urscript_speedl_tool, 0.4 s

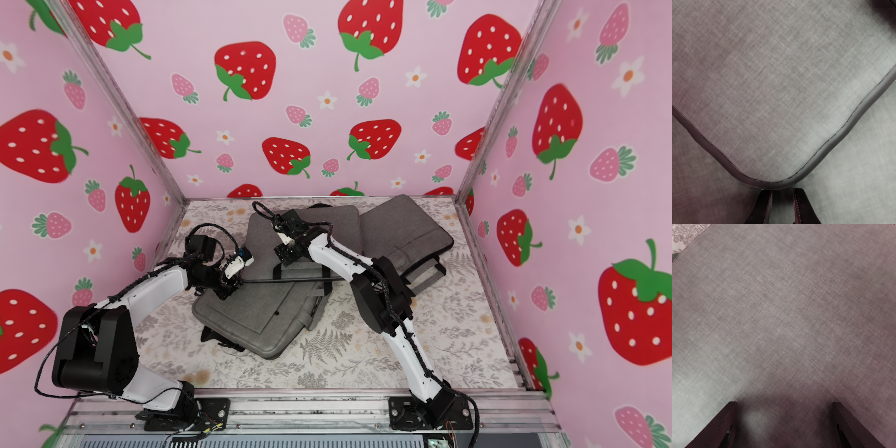R -168 797 539, -39 81 44, 75 0 66, 69. L -320 815 423, 32 90 29, 70 -1 -72, 13. Camera 879, -2 78 63, 100 2 0

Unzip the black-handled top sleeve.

speedl(in_tool([0.001, -0.001, -0.001, 0.00, 0.00, 0.00]), a=5) # right
rq_move(62) # right
speedl(in_tool([0.004, 0.030, 0.004, 0.29, 0.00, -0.61]), a=5) # left
rq_move(232) # left
